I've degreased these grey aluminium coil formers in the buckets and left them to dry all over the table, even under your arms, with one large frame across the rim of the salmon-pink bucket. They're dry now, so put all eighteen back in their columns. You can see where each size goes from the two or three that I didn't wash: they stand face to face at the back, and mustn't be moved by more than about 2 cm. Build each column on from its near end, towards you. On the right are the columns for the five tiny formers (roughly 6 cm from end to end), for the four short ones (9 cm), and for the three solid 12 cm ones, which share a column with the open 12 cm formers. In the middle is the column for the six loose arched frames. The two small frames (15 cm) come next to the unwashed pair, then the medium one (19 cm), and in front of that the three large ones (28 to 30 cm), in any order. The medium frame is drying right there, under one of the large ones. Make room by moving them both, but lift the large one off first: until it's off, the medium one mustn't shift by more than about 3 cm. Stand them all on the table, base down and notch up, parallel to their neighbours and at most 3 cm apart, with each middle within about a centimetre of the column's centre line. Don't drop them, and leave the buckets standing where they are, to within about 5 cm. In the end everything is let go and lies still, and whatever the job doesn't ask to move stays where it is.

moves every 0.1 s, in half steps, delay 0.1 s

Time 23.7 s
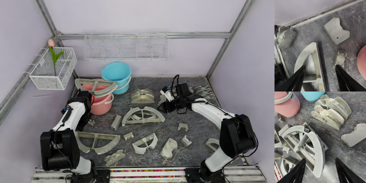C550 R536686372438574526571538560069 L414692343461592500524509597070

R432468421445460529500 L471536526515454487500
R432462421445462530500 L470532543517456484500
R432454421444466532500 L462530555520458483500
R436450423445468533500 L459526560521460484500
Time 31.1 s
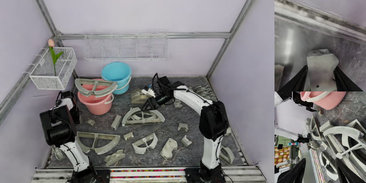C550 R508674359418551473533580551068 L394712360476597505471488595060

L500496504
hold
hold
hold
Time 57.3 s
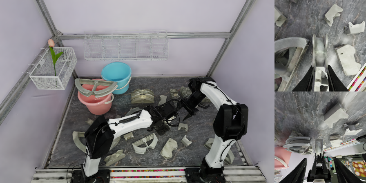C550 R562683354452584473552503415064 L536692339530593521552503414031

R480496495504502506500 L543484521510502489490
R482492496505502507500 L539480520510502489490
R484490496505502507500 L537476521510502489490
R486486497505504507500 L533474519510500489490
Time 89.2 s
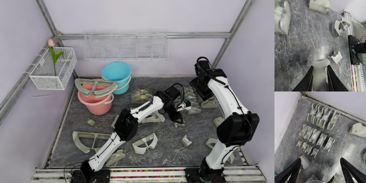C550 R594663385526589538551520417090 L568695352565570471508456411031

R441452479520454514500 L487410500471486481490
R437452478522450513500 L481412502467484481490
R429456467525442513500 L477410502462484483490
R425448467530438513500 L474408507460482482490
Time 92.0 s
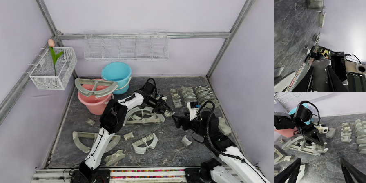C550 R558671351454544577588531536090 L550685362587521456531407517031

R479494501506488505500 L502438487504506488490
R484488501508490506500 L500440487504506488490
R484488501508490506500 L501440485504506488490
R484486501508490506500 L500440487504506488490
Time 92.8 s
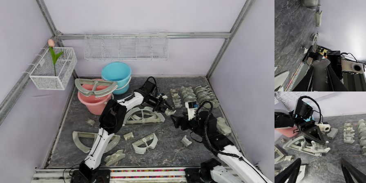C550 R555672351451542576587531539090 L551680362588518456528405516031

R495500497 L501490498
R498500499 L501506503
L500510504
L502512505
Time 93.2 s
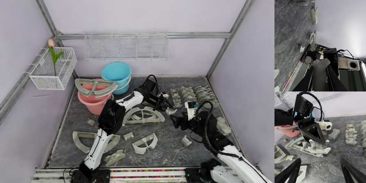C550 R554671351449541576586532541090 L551676361588516454525404515031

L500510504
L500510504
L500510504
L500510504
L500512504
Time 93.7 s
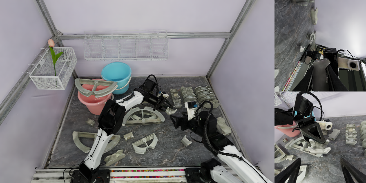C550 R554671351449541575586531541090 L551675361588516454525404515031

L501512503
L501514503
L499514502
L499512502
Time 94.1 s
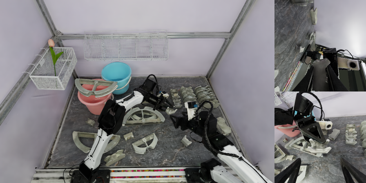C550 R554671351449541575586531541090 L551675361588516455525404514031

L500508500
hold
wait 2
R494496513504506509500
R486492529512512517500
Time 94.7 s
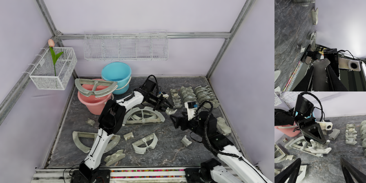C550 R554671351449541575586531541090 L551676361587516454525404515031

R479494538513512515500
R479492541512508513500
R484482541513506511500
R486480533512504508500
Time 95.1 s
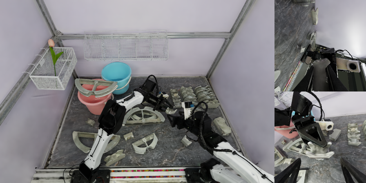C550 R551675355450540577586533539090 L551676361587516454525404515031

R488478523510504507500
R489486517506502505500
R491490513504502504500
R492492512502502505500
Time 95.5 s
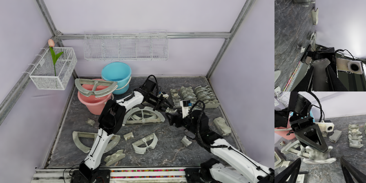C550 R550676357450539577586533539090 L551677361588517455526404514031

R490494511500500504500
R491490509502500505481
R491486509504500504481
R492478507506500505490
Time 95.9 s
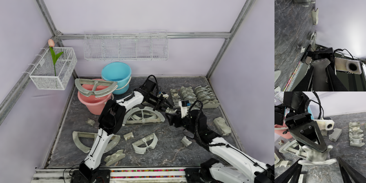C550 R550679358450541576586533538077 L551677361588517455526404515031

R494476508506500505500
R495478506506502505500
R495478506506502505500
R495478506506502505500
R498482508504502504500
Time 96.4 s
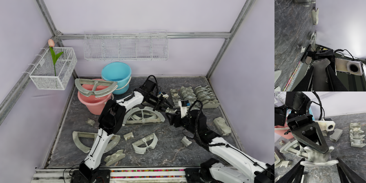C550 R549678358449540576586533539072 L551677361588517455526405515031

R499486506
R500488504
R501492503
R501496503
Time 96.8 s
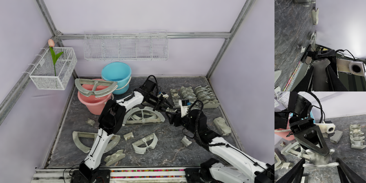C550 R549676359449538577585534539072 L551677361588517455526405515031

hold
hold
hold
hold
R500502500500500500460
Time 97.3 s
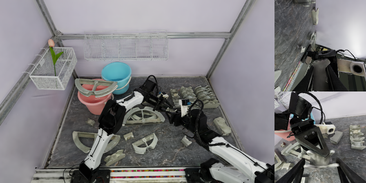C550 R549676359449538578585534539072 L551677361588517455526405515031

R500502500500500500460
R496498498502498501460
R496494500502498501460
R496490500504498502460 L501500503500498500527
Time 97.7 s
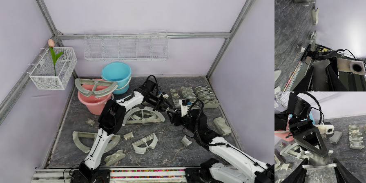C550 R549676359450538578586534538059 L551677361587516454526405515031

R495488502 L499500502500498500527
R495488502 L499500502502498501524
R495488502 L500496500
R497488501 L496492504
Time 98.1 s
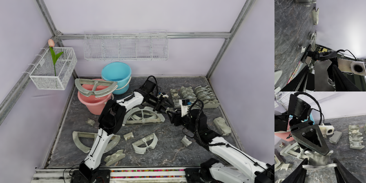C550 R549676359451538578586534538059 L551678361588516455526405516056

R497488501 L488490505
R504490497 L479488510
R513492493 L473486513
R524496492 L461480521501502498500
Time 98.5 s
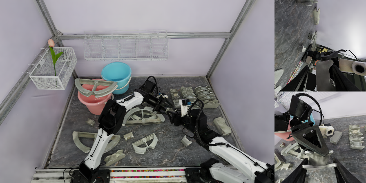C550 R549675359450537578586534539059 L550678361587517455527405516056

R535504488503500499490 L453484521
R538518495504504493490 L438498507499504502500
R538534499502506487490 L424526487496504507500
R537542507501508485490 L412544470497506514500
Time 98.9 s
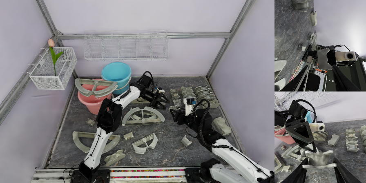C550 R554672360451533581586534538059 L543672365588519457525404510056

R538538517504512484490 L406544464503504517500
R537534525504514482490 L403536458511504523507
R538532528507516481490 L401526453518506527507
R541532530507518481490 L402500451526508529506
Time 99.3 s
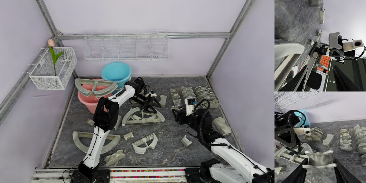C550 R558675363457535583589529535059 L530680362586527456534406508061

R543532530507520481490 L403490452532510530500
R541534530504520482490 L402496451534510535500
R539536529503520481490 L401508453536510540500
R540534527503520481490 L403520461537510543500
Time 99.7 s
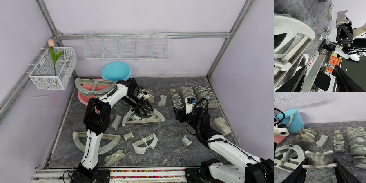C550 R562679368465536586593522528059 L517679356579546460547412491065

R540530527504520482490 L406524469539510542500
R541528525506520483490 L405526475538506544500
R541526525506520483490 L405526479538504546500
R541528525504520482490 L404524486539500547500
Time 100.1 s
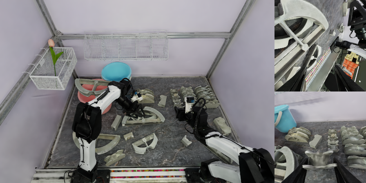C550 R565683372475539589597515521059 L503681351567568469562426474065

R542530523504520482490 L404522490539498547500
R542530523504518482490 L403522494539496547500
R540528522506518483490 L401522497539494547500
R538528521505518485490 L397522500538492548500
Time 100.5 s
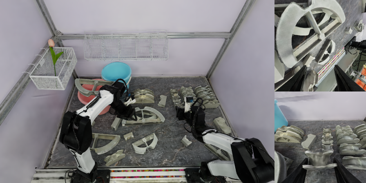C550 R569688376484540590599509514059 L490683348551585485576447462065

R535528520505516485490 L396520502538492548500
R530532517505512489490 L394520503538490548500
R522532513506510492490 L396518502537490547500
R518522509504508496490 L421514505529492537500
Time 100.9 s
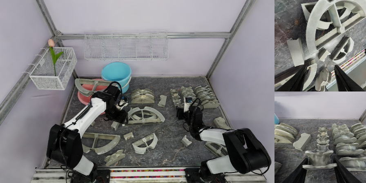C550 R572693380490540591599504509059 L476686346532594505586472458065

R514524503504506497490 L432514506524492532500
R513526500 L439518505522492527500
R513534497499504497490 L440520499519492525500
R513536496497504496490 L446514500516492521500
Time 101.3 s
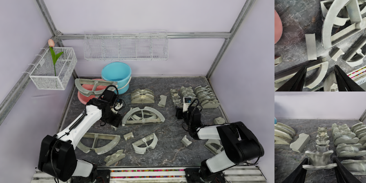C550 R572696382491539592600504509059 L467688346519597518591490459065

R515532492496504496490 L462512504512494517500
R514530489496504496490 L475518501505498512500
R515532487495504497490 L483522498500498509500
R515532487495504497490 L488522496
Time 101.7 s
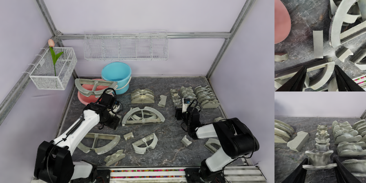C550 R572699382491540591600503508059 L463690345513596524592497461065

R515534487493504496490 L489520495498500504500
R514534485493504496490 L490522493
R514530485493504496490 L492518494
R514524485495504497490 L491510496
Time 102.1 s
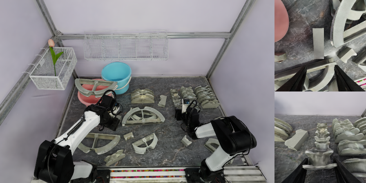C550 R572702382491542591600503508059 L462693345512597523592498461065

R514520485496502496490 L492504498
R513520487496502496490 L492502498
R513520484496502496490 L490502497
R512520486495502497490 L490504497
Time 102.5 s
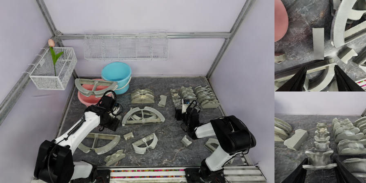C550 R573702382492542591600503508059 L462694345512596523592498461065

R510518485 L493504496
R509512491 L496502496
R504506496 L497502496
L497500496
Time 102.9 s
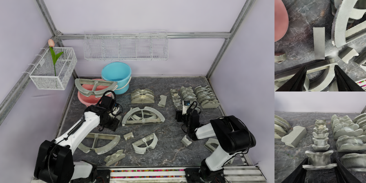C550 R574704381493544590600502507059 L461694345512597523592498461065

L497500496
L497500496
hold
hold
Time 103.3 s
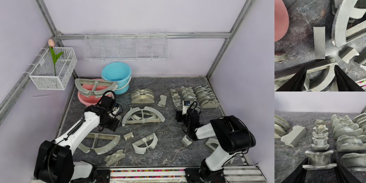C550 R574705381493544590600502507059 L461694344511597523592499461065

hold
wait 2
R503508504495502497490 L503516508499496502500
R504514506488502496490 L508532515499494502500
R503514513492502498490 L511546519499494502500
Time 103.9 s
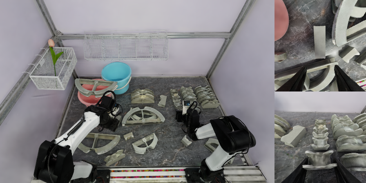C550 R574705380493544589600502507059 L461694344511597523592499461065

R502508519496502498490 L512552521
R499502520503502499490 L513546520503498499500
R499494520506502501490 L516534521506500496500
R498484521510502503490 L514524521506500496500
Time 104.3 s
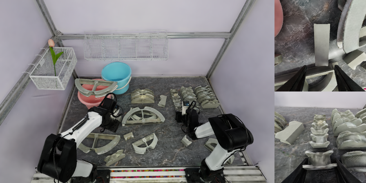C550 R575709381494548587600501507059 L460701345509597521593500463065

R497486519508502502490 L512520517
R499490515504502500490 L510518512501498498500
R499498511 L508520506
R500502509500502500490 L506522505
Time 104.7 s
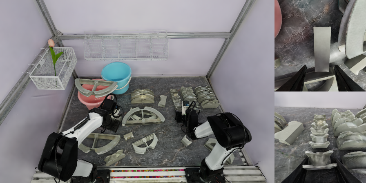C550 R575709381494547588600501506059 L461703347509597523593500463065

R500504509 L504522504
R500500509 L504518504498498499479
R500498509 L506512505498498499479
R498498508 L507510504498498499488
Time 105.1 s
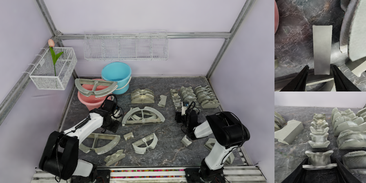C550 R575710381494548588600501506059 L461705347509597523593500463056

R499498506 L507510504
R499498506 L507508504
R499498506 L504508504
R499498506 L504504504
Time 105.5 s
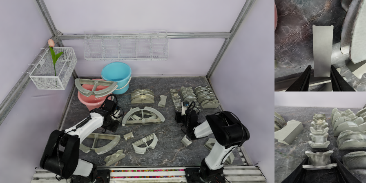C550 R575710382494547588600501506059 L461706347509597522593499464044

R498498504 L504500502
hold
hold
hold
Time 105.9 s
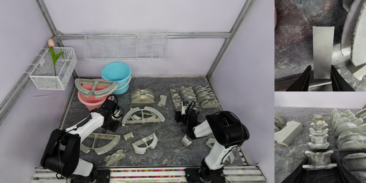C550 R575710382495547588600501505059 L461706347509597522594499465044

hold
hold
hold
R500500500500500500514 L500498500500502500460
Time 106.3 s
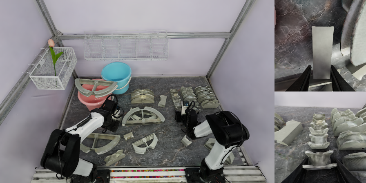C550 R575710382495547588600501505059 L461706347509597522593499464044

R499502502500500500514 L500500500500502500460
R500502500500500500512 L501494507503500499471
L504490511505500498471
R502502487 L505474516508500497471
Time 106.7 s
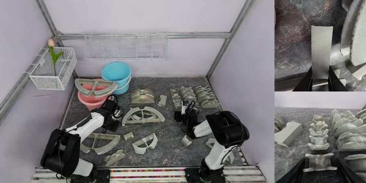C550 R575709383495547588600501505071 L461706347509597522593499464031

R502496479 L507456521511502496490
R504488462 L511426519509500496490
R506484443496500500500 L513398518508498493490
R504492446493500501500 L515406519509498491490
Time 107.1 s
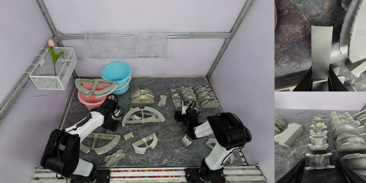C550 R575707381495545589600501505071 L462703347509597520593499464031

R498506441486496502500 L521404515507496486490
R495518435479494503500 L527408509502494483490
R495526435479494503500 L526422506502496483490
R484526434476490508500 L538424528511494479490
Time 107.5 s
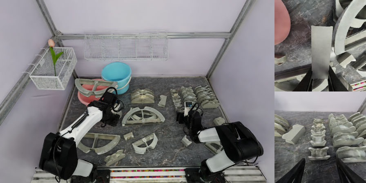C550 R576702375495545589600502505071 L464691350512597522594496466031

R476534432470488514500 L546434541515494474490
R464526433470482521500 L557430555521492468490
R454516439472478529500 L566426569525492463490
R446508451473472536500 L573428577527492460490
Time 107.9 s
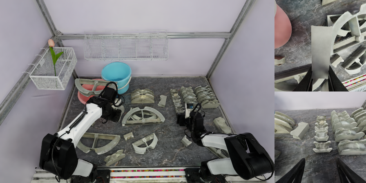C550 R573700370488549586599509508071 L469684353520595525594489469031

R439502461475470541500 L580428581527494455490
R437492470478468545500 L586426583529494452490
R437478482481468547500 L590424583528494449490
R440470486481468547495 L595422583528496445490
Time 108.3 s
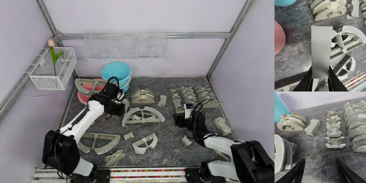C550 R566699366469552579594528519071 L477680360533589532593476473030

R439468487480468548495 L599418583527496442490
R441468484478466549500 L602416582526498439490
R444472483475466550500 L605412581527500437490
R447476480471464548500 L608408579527502433490
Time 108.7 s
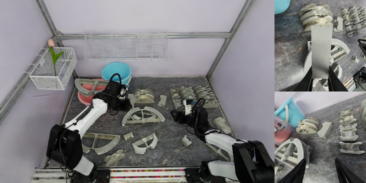C550 R559692368449547572583549528067 L489678368548580536588458476030

R450474479471464548500 L610404575526504430490
R453470477471462548500 L610402566525508428490
R459466475471462548500 L609402559523512427490
R465464471470462547500 L605406546523516427490
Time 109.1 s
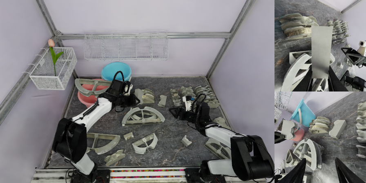C550 R554687368430540560566568532067 L502674375566565538575437478030

R469462469470460547500 L600410532521520428490
R476460463468458546500 L594418513517526430490
R480460459468458546500 L589418502514530431490
R489456454468458546500 L581420489515534434490
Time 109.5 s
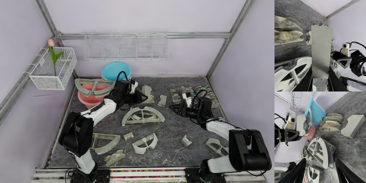C550 R551680368416529545546583532067 L514672379583545534554419477030

R494454450468458546500 L574420477515538434490
R504450444468458546500 L566426462515542438490
R510448440470458547500 L561430450514546440490
R510456440477466538500 L553436435513550446490
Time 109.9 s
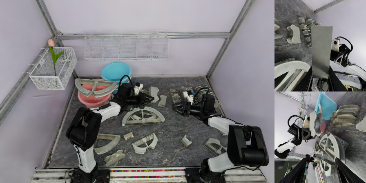C550 R552673365406516529524593527067 L524671376595525521529407479030

R505464445484474528500 L544442426514552449490
R500476455490480520500 L526440439520542461490
R496484467496488512500 L518446442521538466490
R493490474498494508500 L511450447523532471490
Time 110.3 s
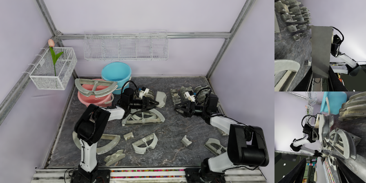C550 R553669361402507520511597523067 L531672368600509504510402482030

R492496480499496506500 L510460449521530475490
R491496482498498504500 L509472451520528479490
R491498487 L509476460518522482490
R490502484 L506476470519516485490
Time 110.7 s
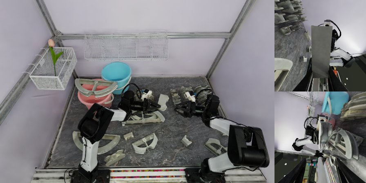C550 R553667360402504520509597523067 L533671361600500490499401483030

R487508480496494503500 L505476476518512487490
R487510480495494502500 L505478480520508487490
R487512480495494502500 L506484483517508488490
R487514480495494502500 L506488483516508490490
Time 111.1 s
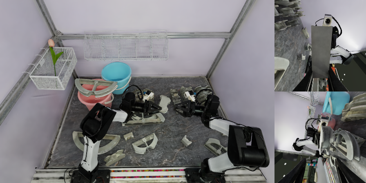C550 R552667360402504520509597524067 L535672358599498486496401484030

R489516481493496501500 L504486487516506490490
R493516483493496501500 L503480490519504489490
R495516484493496501500 L499476493520504487490
R495516484493496501500 L498474495520504487490
